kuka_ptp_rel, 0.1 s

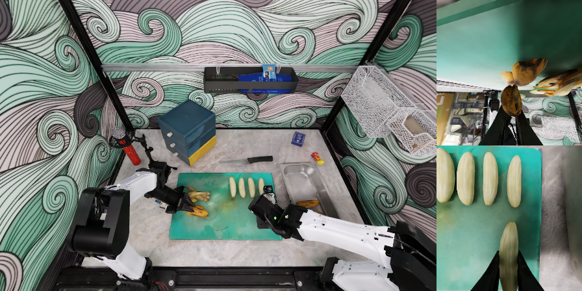R joints 52 81 40 -32 23 47, 218 -130 50, 49 -2 -87, 2 -100 3, 25. L joints -5 97 52 -51 45 -82, 240 166 63, -12 -69 -71, 98 -19 2, 15. Camera -58 58 799, 65 0 -76, 0 -100 0

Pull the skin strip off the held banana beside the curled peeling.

R: PTP_REL {A1 0.13, A2 0.28, A3 -0.36, A4 0.51, A5 0.15, A6 0.05}
R: GRIP(23.6)
L: PTP_REL {A1 -0.01, A2 0.04, A3 0.07, A4 -0.11, A5 -0.04, A6 0.08}
L: GRIP(13.4)
